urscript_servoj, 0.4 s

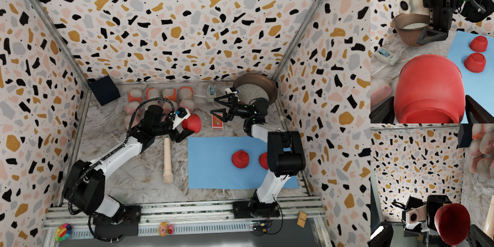R joints 1 108 56 66 -78 105, 400 -136 246, 18 98 5, -1 5 -100, 93. L joints -32 90 59 2 33 17, 331 -12 212, 33 -85 -41, -93 -36 0, 79. Camera -89 21 978, 49 -3 -87, -4 -100 1
servoj([0.0099, 1.8845, 0.9714, 1.1503, -1.3701, 1.8310]) # right
rq_move(4) # right
servoj([-0.5668, 1.5747, 1.0378, 0.0273, 0.5771, 0.2938]) # left
rq_move(39) # left

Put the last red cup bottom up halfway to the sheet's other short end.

servoj([-0.1063, 1.8259, 1.0528, 0.9890, -1.3342, 1.7952]) # right
rq_move(0) # right
servoj([-0.6920, 1.6133, 1.1718, -0.2611, 0.3873, 0.3086]) # left
rq_move(52) # left
